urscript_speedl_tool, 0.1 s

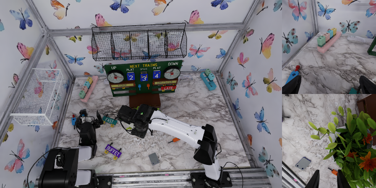R -15 764 315, -1 97 26, 38 -24 90, 31. L -321 825 424, -29 25 92, 95 -2 30, 94. Camera 945, -2 82 57, 100 2 0

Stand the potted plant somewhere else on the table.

speedl(in_tool([0.027, -0.016, 0.007, 0.03, -0.08, -0.12]), a=5) # right
rq_move(173) # right
speedl(in_tool([0.000, 0.000, 0.000, 0.00, 0.00, 0.00]), a=5) # left
rq_move(0) # left
